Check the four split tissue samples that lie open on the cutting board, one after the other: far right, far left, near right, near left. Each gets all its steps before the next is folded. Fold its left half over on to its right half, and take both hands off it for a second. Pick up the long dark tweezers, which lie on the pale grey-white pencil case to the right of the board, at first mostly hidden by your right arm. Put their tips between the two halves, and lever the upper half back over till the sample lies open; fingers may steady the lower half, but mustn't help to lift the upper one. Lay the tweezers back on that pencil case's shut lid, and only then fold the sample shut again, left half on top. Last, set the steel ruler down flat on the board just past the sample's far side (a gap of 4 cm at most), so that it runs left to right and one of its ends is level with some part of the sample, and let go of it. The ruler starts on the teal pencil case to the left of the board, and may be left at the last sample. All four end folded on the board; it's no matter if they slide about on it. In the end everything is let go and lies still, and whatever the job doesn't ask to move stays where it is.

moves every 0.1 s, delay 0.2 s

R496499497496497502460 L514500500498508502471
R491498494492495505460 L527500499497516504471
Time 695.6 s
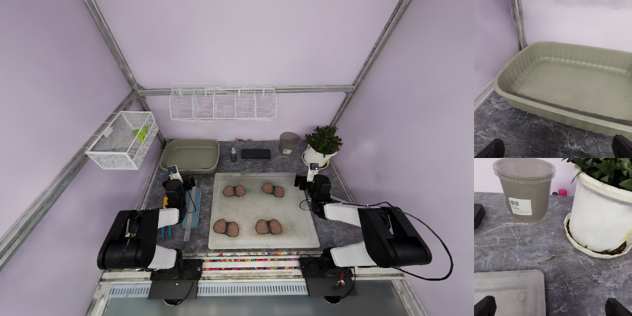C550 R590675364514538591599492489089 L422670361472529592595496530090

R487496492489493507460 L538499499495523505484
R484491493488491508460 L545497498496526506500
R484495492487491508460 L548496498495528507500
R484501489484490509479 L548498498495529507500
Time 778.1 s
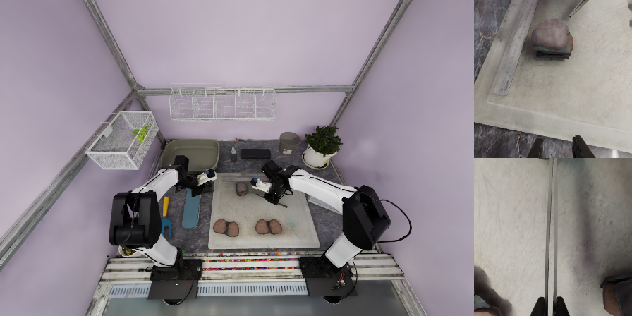C550 R537684333485599508550500587006 L465675344568572513521498402023

R497513500
R497513500
R498511500
R499506501
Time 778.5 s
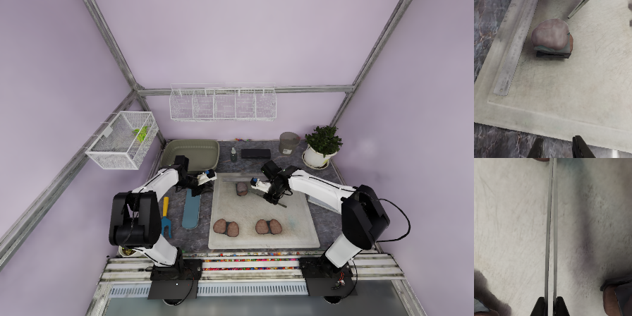C550 R536686333486599507550500587006 L465675344568572513521498402023

R499501502
hold
hold
hold
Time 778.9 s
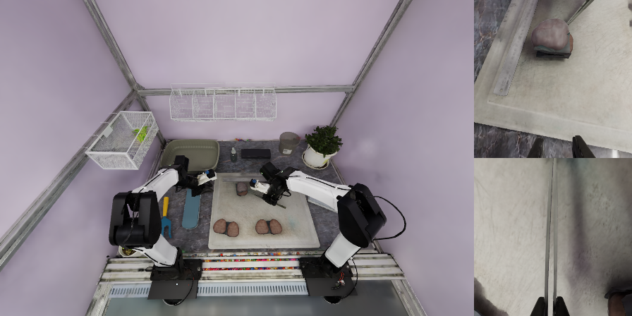C550 R536687333486599508550500586006 L465675344568572513521498402023

hold
R495500503
R490500506
R484499510
R481496513
R481492514
R482492512
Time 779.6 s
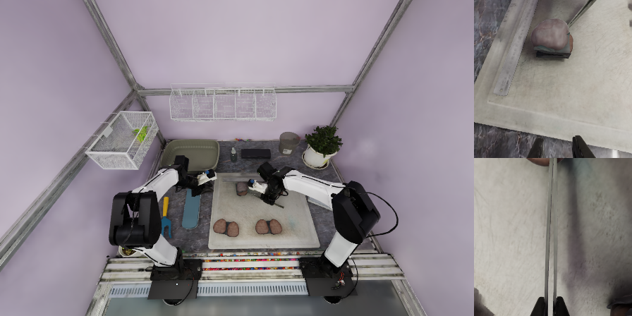C550 R531688336487599507550500587006 L465675344568572513521498402023

R485490510
R486488508
R487483506
R486479506
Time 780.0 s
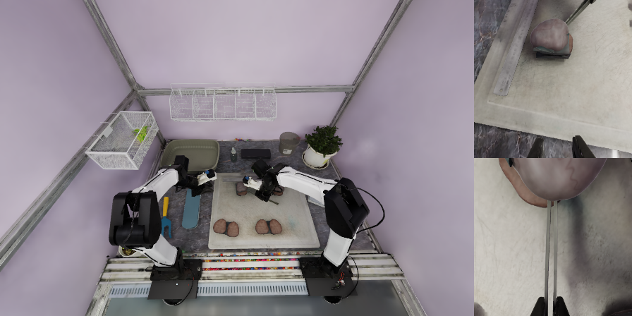C550 R527687339487599507550500587006 L465675344568572513521498402023

R482477504
R479477503
R476481501
R474485499
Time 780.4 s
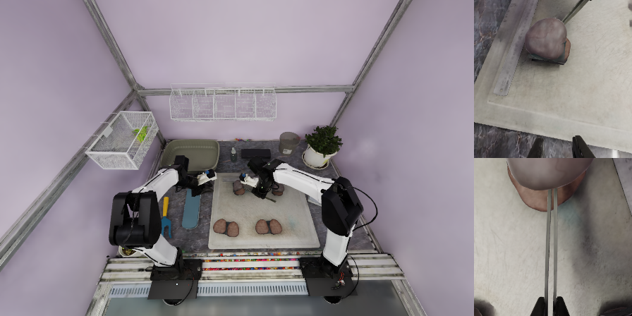C550 R522682340487599508550500587006 L465675344568572513521498402023

R474490498
R474493498
R476494498
R477492499
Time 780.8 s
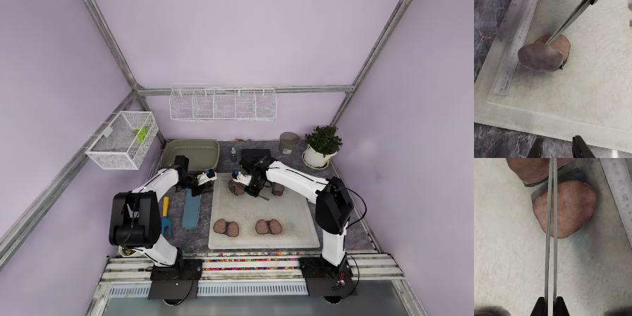C550 R513679340486599508549500587006 L465675344568572513521498402023

R506482498
R533471497500501500495
R551473496
R557472497501499502495
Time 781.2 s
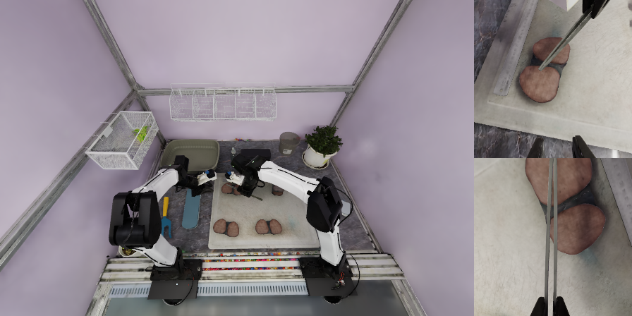C550 R509678338487599507549500587006 L465675344568572513521498402023

R552476499503498504495
R533484497502496503495
R530489498502495504495
R531490499502495504495
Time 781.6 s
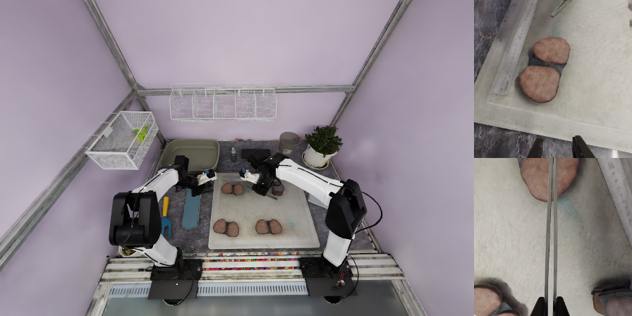C550 R528673338489599507552500586006 L465675344568572513521498402023

R541491496502496505495
R532487500503497505495
R530487500504496505495
R530489500503495505495
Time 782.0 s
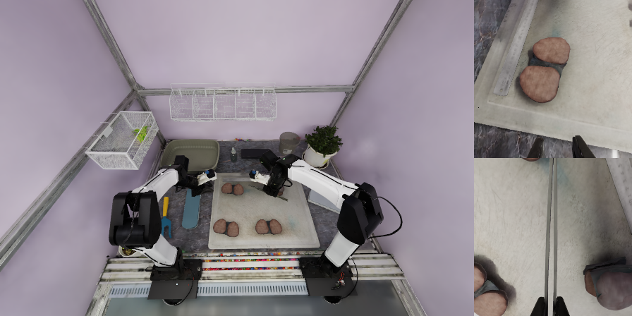C550 R539673337488599506551501586006 L465675344568572513521498402023

R538492496502495505495
R531491498503496504495
R530490498503495505495
R531491498503494505495
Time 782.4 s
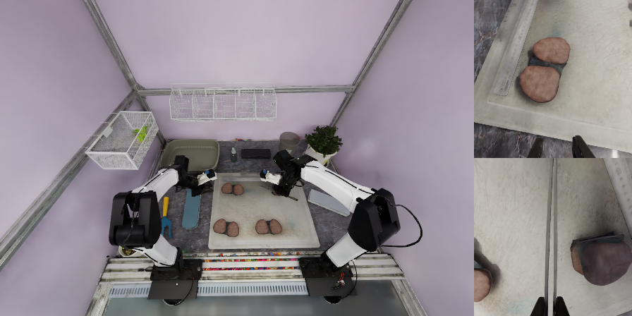C550 R551673337487599507551501586006 L465675344568572513521498402023

R538493496503494505495
R530492497503495504495
R528491496503494504495
R530492495503494504495
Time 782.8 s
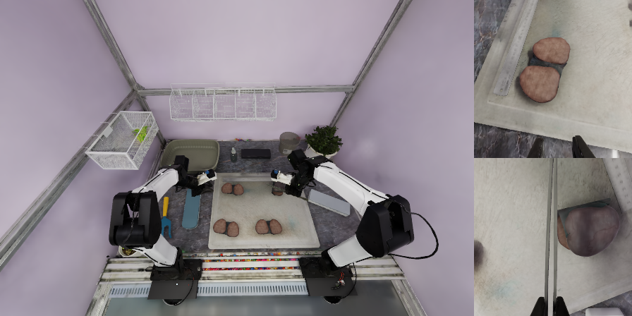C550 R563673337485599508550501587006 L465675344568572513521498402023

R538494493502494505495
R531493493502495504495
R528493493502494504495
R529493492501493504495
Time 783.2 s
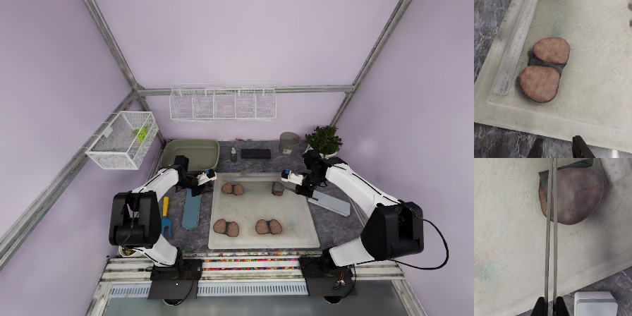C550 R575673337484598509550500587006 L465675344568572513521498402023

R536494490501494504495
R529494491501495504495
R527495491501494504495
R528496490501493504495
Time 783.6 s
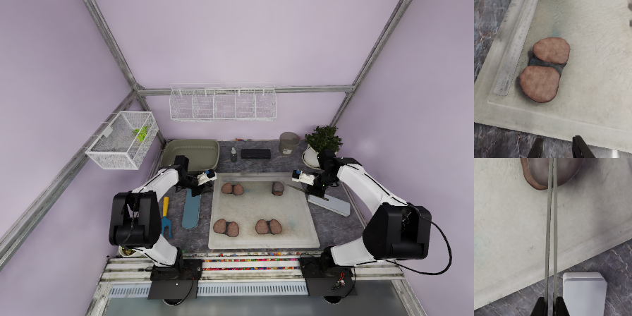C550 R587673336483598510549500587006 L465675344568572513521498402023

R535497490501494505495
R527497492501495504495
R525499493500494504495
R527501495500493505495
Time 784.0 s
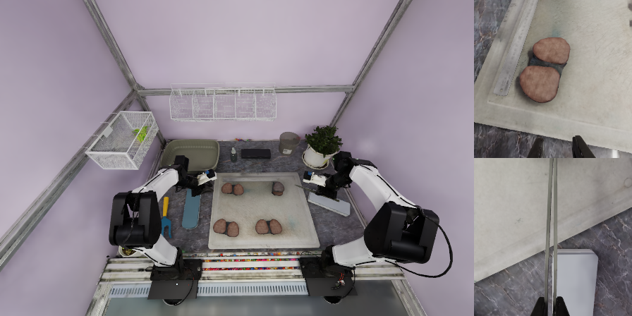C550 R598673334482598511548499588006 L465675344568572513521498402023

R532502496501494505495
R528500496501495504495
R520499497502494504495
R515499499502494504495
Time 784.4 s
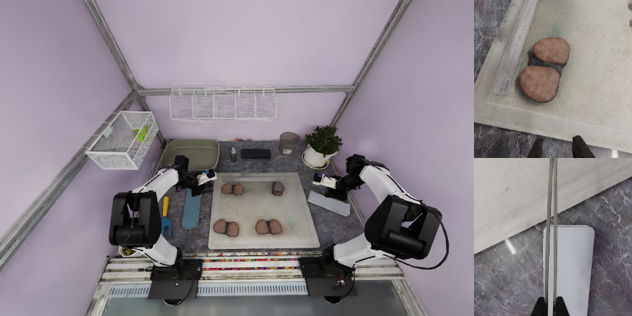C550 R609676333481598509546501589006 L465675344568572513521498402023

R515500498502495504495
R514500498501497504495
R511498499502497504495
R508497500502497504495
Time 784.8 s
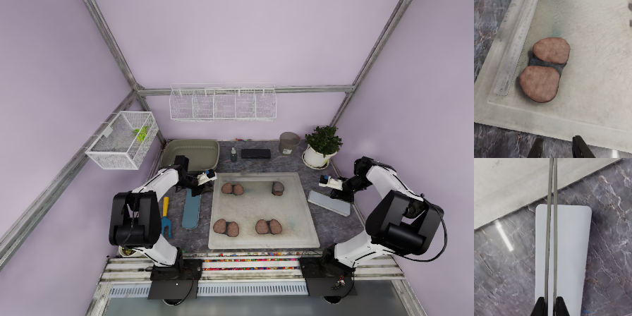C550 R615678332479598508542501591006 L465675344568572513521498402023

R507497500502498504495
R506497500502498503495
R506497500502498503495
R506497500502498503495
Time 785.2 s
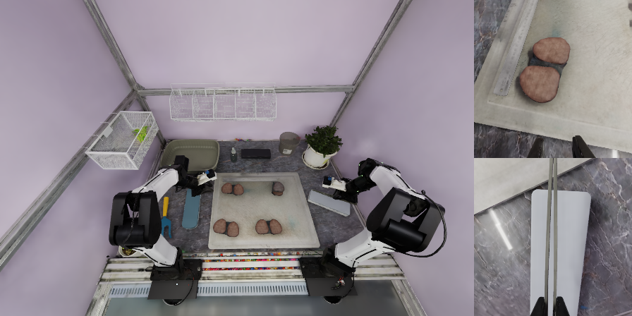C550 R618679332479597508541502591006 L465675344568572513521498402023

R505496501502499503495
R502495501502499503495
R500494501502499503495
R499494501502499503495
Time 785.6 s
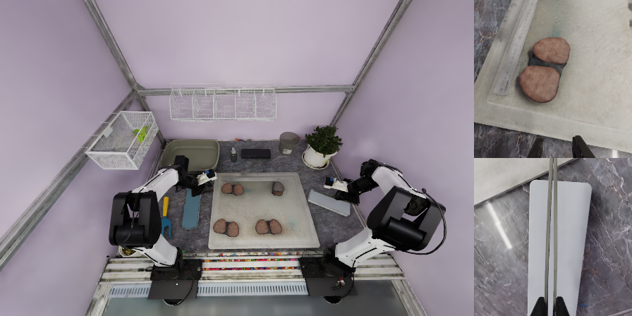C550 R620679332478597508541502591006 L465675344568572513521498402023

R499494502502500503495
R499494501502500503495
R498495500501500503495
R497498498
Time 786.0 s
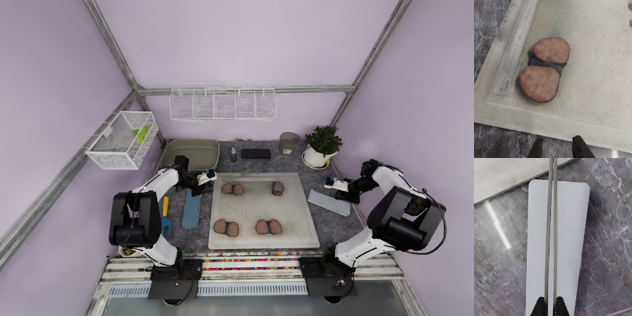C550 R620679333478597510540500592006 L465675344568572513521498402023

R497499498
R498500498
hold
hold
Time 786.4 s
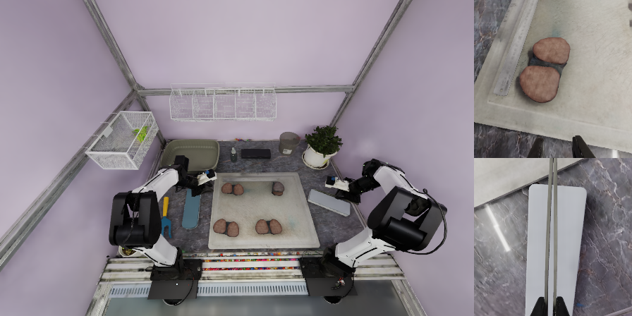C550 R619678333476597510540501592006 L465675344568572513521498402023

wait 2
R502515500
R503530500
R503532500
R502530500
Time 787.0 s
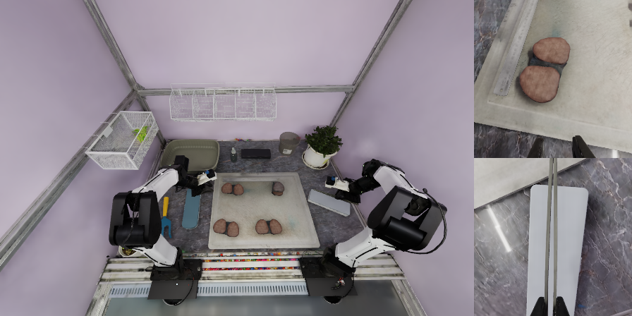C550 R620680332475596509540502592006 L465675344568572513521498402023

R503524503
R502520503503499498495
R501519502
R501514501
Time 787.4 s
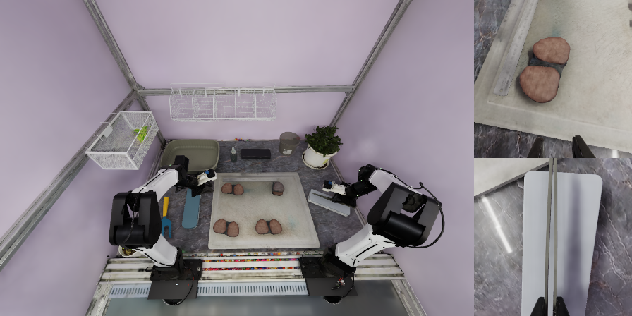C550 R620688332475596508540503592006 L465675344568572513521498402023

R501509501
R500506501501500499525
R499506500500500500525
R498505499500500500519
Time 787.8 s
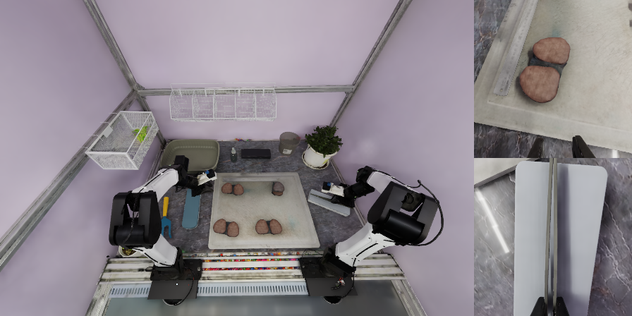C550 R620690332476597509540501592011 L465675344568572513521498402023

R498505498
R498505498
R499503499
R500490501
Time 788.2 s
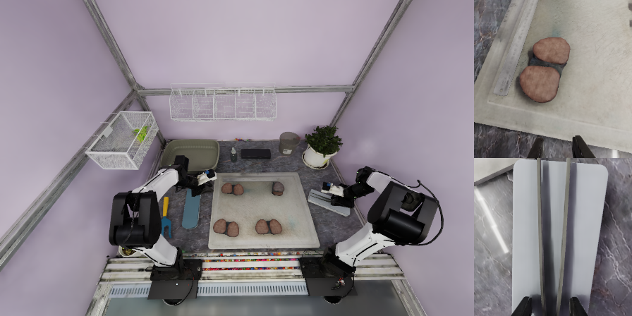C550 R620692332475597509540501592030 L465675344568572513521498402023

R500478501
R494465502499503501500
R488454503498506503500
R483447502498509505500
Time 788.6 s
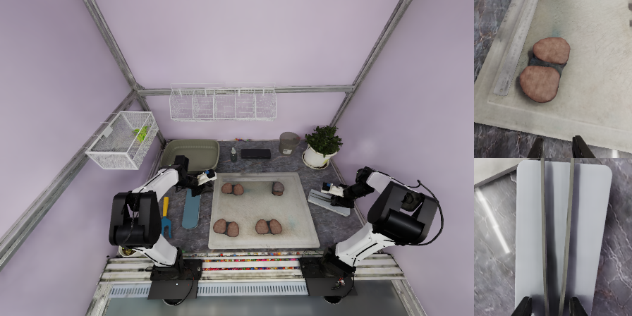C550 R620688333475596509541502591030 L465675344568572513521498402023

R483457499498508505500
R471467498496509506500
R461475499495510506500
R452476503495510507500
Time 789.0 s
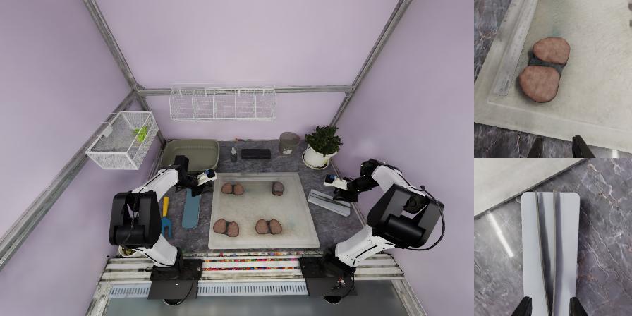C550 R616678334472596509547506588030 L465675344568572513521498402023

R463478503497510505500
R464483503497511505470
R462487504497512505470
R456489505497513506489
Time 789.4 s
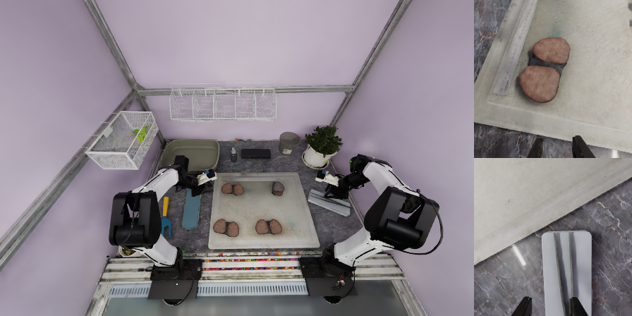C550 R603675336467594507553512584006 L465675344568572513521498402023

R462490504498511505500
R464491506499512505500
R463491509499513505500
R456492510499513505500
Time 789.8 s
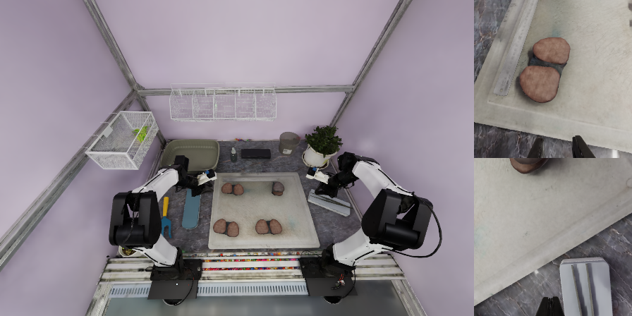C550 R591674337463593505559519579000 L465675344568572513521498402023

R463491509500511504500
R464491509500512505500
R463490510500513505500
R458491512500514506500
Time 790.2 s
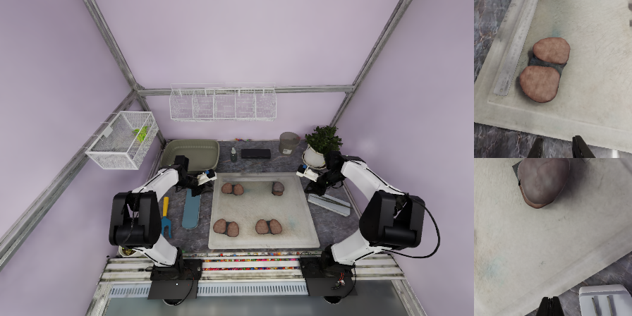C550 R579674339460592505564524573000 L465675344568572513521498402023

R464491510501511505500
R464490511501512506500
R462490512501513506500
R456490513500514506500
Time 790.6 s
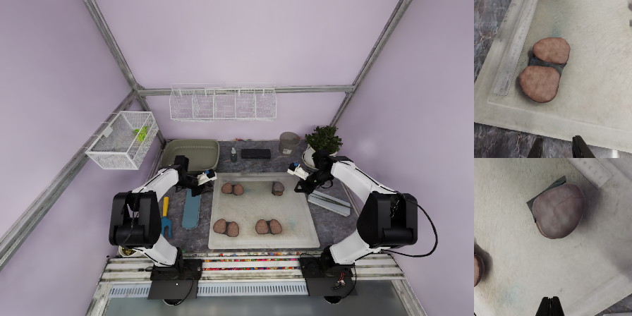C550 R567675340457590506570529565000 L465675344568572513521498402023

R463490511501511506500
R464491513501512506500
R462492514500513506500
R456493515499513507500
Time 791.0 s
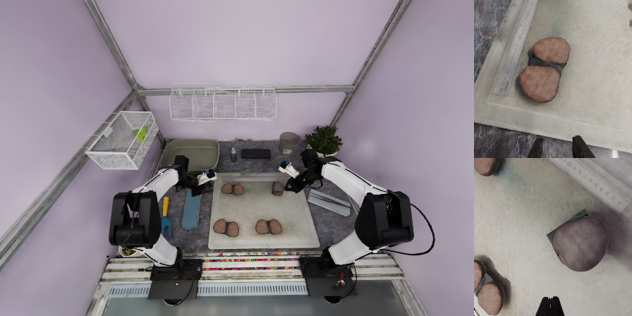C550 R556674342454588507573533560000 L465675344568572513521498402023

R462494513500511506500
R463494516500512506500 L500502503500502500500
R461493519500513506500 L500504506500504500500
R454493520500513507500 L500504510500506500500
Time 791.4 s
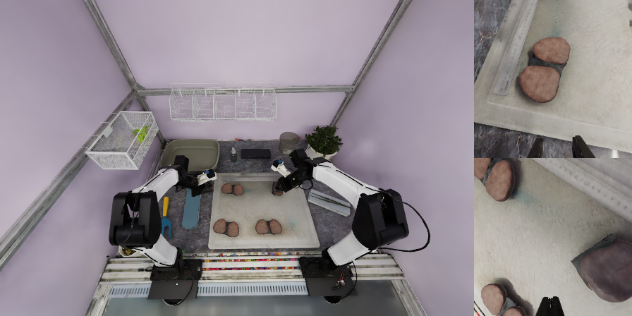C550 R543674343451587509578539549000 L465675344568572513521498402023

R461492519501510506500 L501502508500506500500
R461491521502511507500 L501501507500506499500
R459492522503512507500 L501502506500506499500
R454494523503513507500 L502503506500507499500
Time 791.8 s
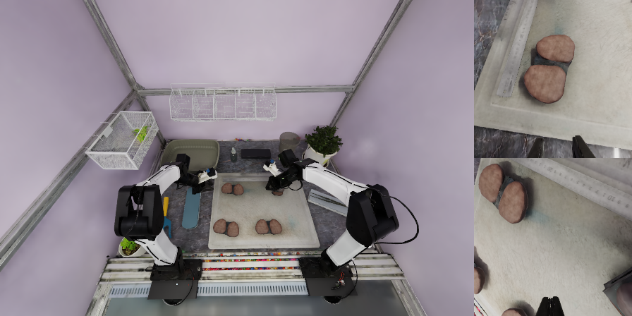C550 R533676344448585509579544542000 L464677347568573510517498401023

R460494521503511506500 L502502504500506499500
R467494523504511505500 L502501503500506498500
R472494523505510505500 L502500503500505498500
R474495522505509505500 L502500503500505498500
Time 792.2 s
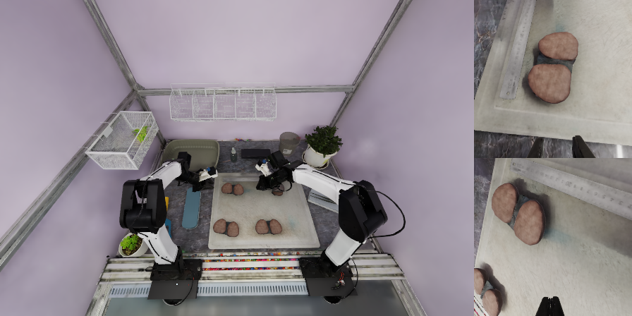C550 R521678345445583510580549533000 L464678350568573507512498401023

R475495519505508504500 L503499502499504498500
R478494519506507504500 L503499500499504498500
R481492519506506503500 L503499500499503498500
R483491519507505503500 L503499499499503498500
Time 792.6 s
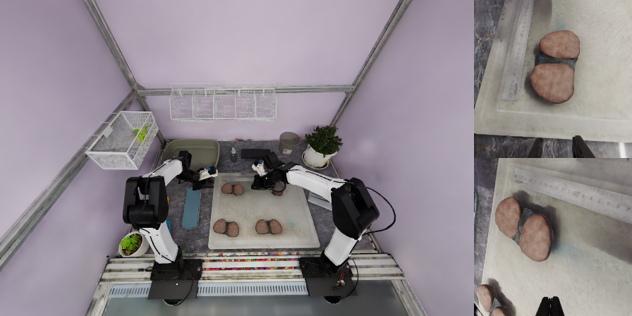C550 R516680347444582512581552527000 L464679352568573505509499400023

R484492518507505503500 L503499499499503498500
R484492517506505503500 L503499499499503498500
R484493516506504503500 L503499499499503498500
R486492516506504502500 L503498499499502498500
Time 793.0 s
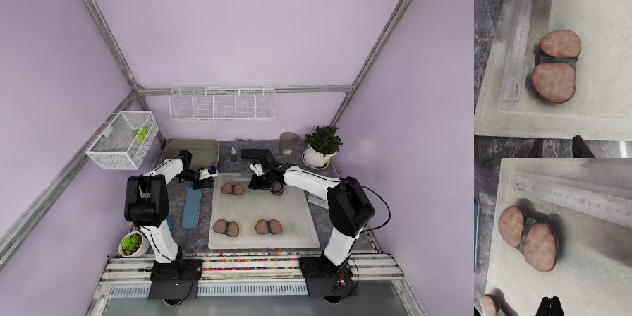C550 R512681348443581514581553524000 L464679352568573504507499400023

R489490515507503502500 L503498499499502498500
R491488515507502502500 L503498498499501498500
R492488515507502502500 L503498498499501498500
R492488514507502501500 L503499497498501498500
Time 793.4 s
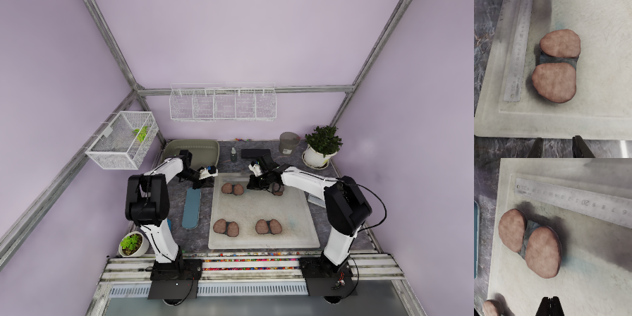C550 R511682348443581514581554522000 L464679352568573503506499400023

R493488514507502501500 L503499497499501498500
R493490512506501501500 L503499498
R496495508504501501500 L503499499
R499498504 L502499499
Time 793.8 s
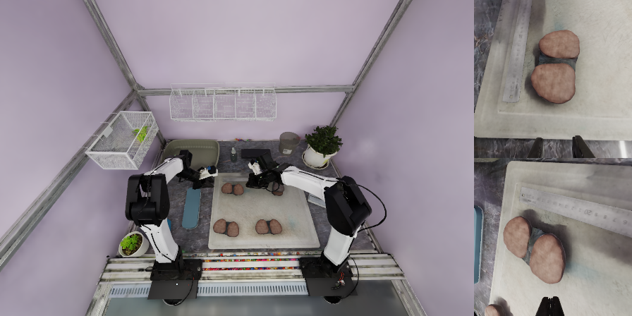C550 R510680351442580518581554524000 L465679352569573503506498400023

hold
hold
R500502499
R500501498
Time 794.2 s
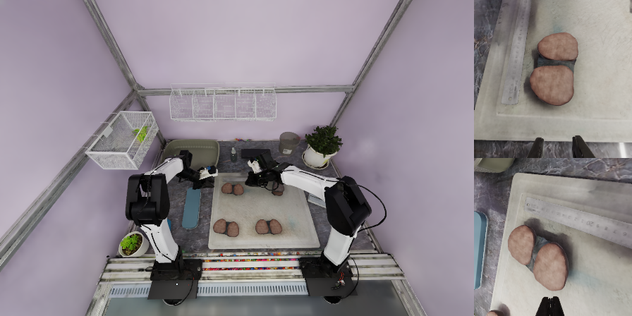C550 R509679352442579520581553524000 L465679352570572502506498400023

R500501498
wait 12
R490508499 L504515500
R478515498 L508529500
R471520499 L511540499
R478515502 L509533497
R486510508 L509527500
R491505513504502502500 L508521503
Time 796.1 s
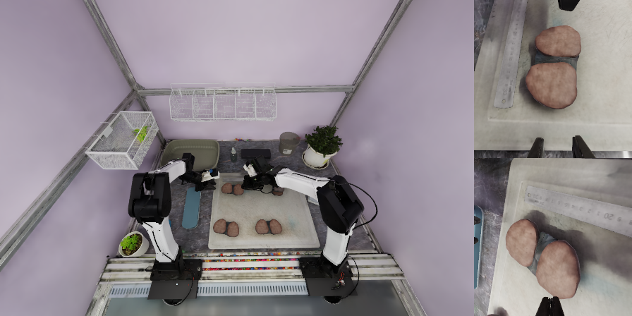C550 R503686348443581515581553524000 L467688351570572501504497400023

R491507513504502502500 L509523502
R495512511503501501500 L509520499
R496512508 L507514498
R497511506 L504509498
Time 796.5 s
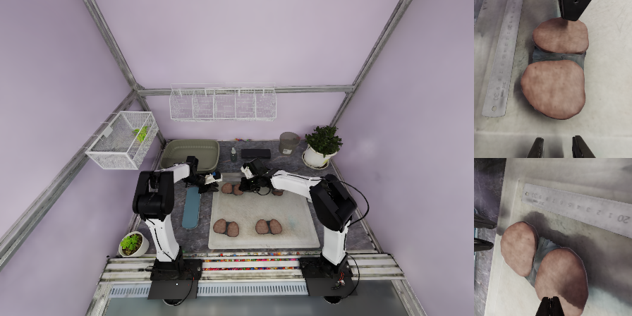C550 R501689350442580517581553524000 L470693352570572502504499400023

R499509505 L503507498
R501510504 L501507496
R503511504 L501507495
R504513503 L500507495
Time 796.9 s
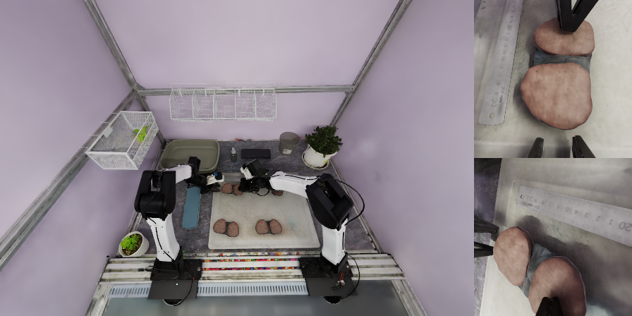C550 R500691351441579519580554525000 L471693353570571503505500400023

R505514503 L500507494
R505513502 L500506495
R505513502 L499504497
R505513501 L499502500
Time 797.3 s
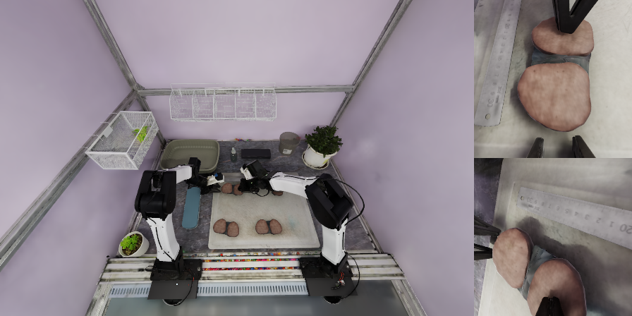C550 R500691351440578520580554526000 L472694352570571503505498400023

R505512501
R505512500
R505512500
R504512500
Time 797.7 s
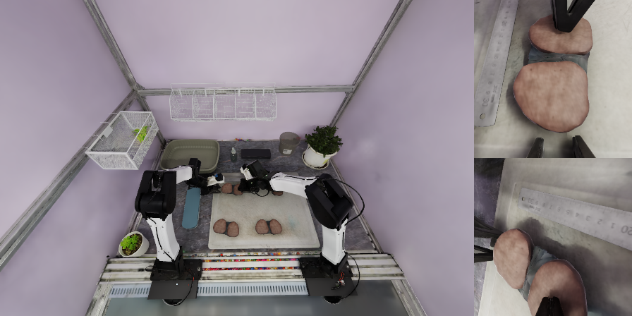C550 R500692351440578520580555526000 L472695352570572503506498400023

R504512499
R505511499499501497500
R505511499498501497500
R505511498498501497500 L507500499
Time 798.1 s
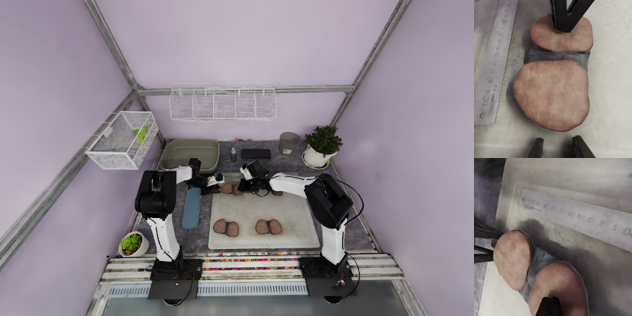C550 R499692351439577520579555527000 L472695352569572503506498400023

R505511498498500497500 L514500498
R505511498498500497500 L516499498
R505511498498500497500 L514497499
R505511498498501497500 L509491499
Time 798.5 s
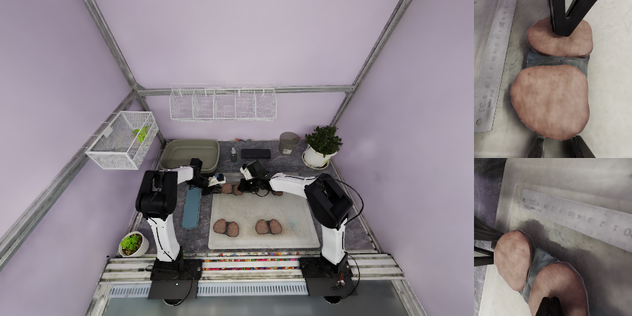C550 R499692351439577520579555527000 L474695352569572502505498400023

R505511498498501497500 L508485498
R505511498498500497500 L508478498
R506511498498500497500 L508471499
R505511498498500497500 L511462500501502498500
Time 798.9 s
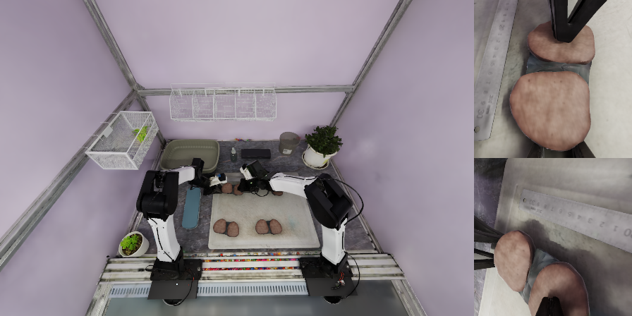C550 R499692351439577520579555527000 L475695352568573502507497400023

R505511498498501497500 L514454501502502497500
R505510497498501497500 L520452502503502496500
R506510497498501497500 L526453503504502495500
R506510497498501497500 L535456503504502494500
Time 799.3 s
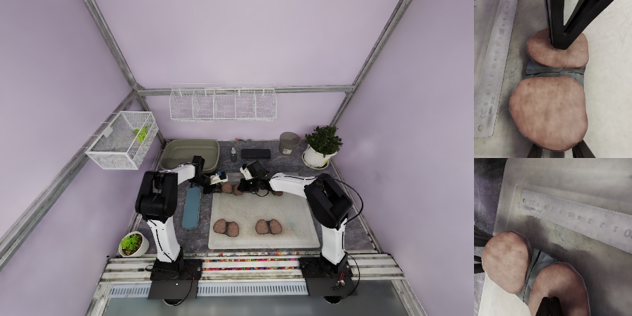C550 R499692352439577520579555527000 L475690351566575501507494400023

R506510497498501497500 L542460502504502494500
R505510497498500497500 L549467501503503494500
R506510497497500497500 L555475500503503493500
R511497495497501497500 L551486499501503494500
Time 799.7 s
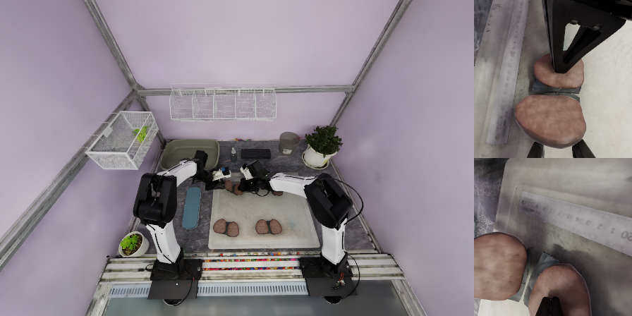C550 R499692352439577521579555527000 L483680353566575503508497400023

R516483493497500496500 L541497497499502496500
R523471493498500496500 L516496503498500504526
R530459494498500497500 L499489512500499510526
R532450495 L491485517501499515514
